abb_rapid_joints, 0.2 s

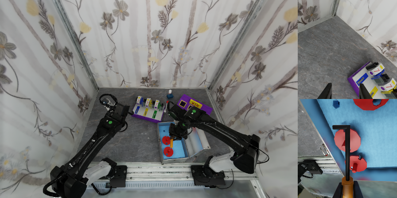R joints 47 82 78 -76 -15 63, 148 -76 197, -11 28 -95, -26 -93 -24, 15. L joints -28 61 58 -39 -39 -58, 307 267 271, 80 31 -51, 53 -76 37, 37. Camera -127 73 901, 63 -1 -77, -1 -100 1
T_ROB_R: MoveAbsJ [47.5,81.7,78.0,-76.4,-15.1,63.0], vmax, fine, tool0;
T_ROB_R: g_MoveTo 15.1;
T_ROB_L: MoveAbsJ [-27.6,61.4,57.7,-39.3,-39.0,-57.7], vmax, fine, tool0;
T_ROB_L: g_MoveTo 37.2;

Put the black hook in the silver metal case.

T_ROB_R: MoveAbsJ [52.0,79.0,75.5,-80.2,-5.6,57.3], vmax, fine, tool0;
T_ROB_R: g_MoveTo 0.0;
T_ROB_L: MoveAbsJ [-25.2,62.4,57.9,-36.8,-34.8,-53.6], vmax, fine, tool0;
T_ROB_L: g_MoveTo 38.4;
